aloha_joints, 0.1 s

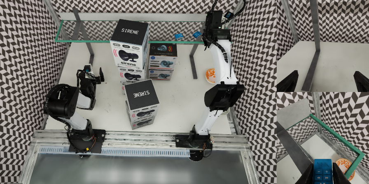R joints 3 107 118 -53 34 28, 491 -372 328, 64 -53 -56, -65 -76 -1, 28. L joints -3 90 12 73 -12 1, 370 319 128, 98 15 -10, 15 -99 -3, 94. Camera -172 3 919, 46 3 -89, 6 -100 0
[-0.058, 1.564, 0.213, 1.268, -0.207, 0.016, 1.00, 0.046, 1.871, 2.068, -0.928, 0.593, 0.491, 0.30]

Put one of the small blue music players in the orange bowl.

[-0.058, 1.564, 0.213, 1.268, -0.207, 0.016, 1.00, 0.037, 1.865, 2.147, -1.034, 0.546, 0.464, 0.26]
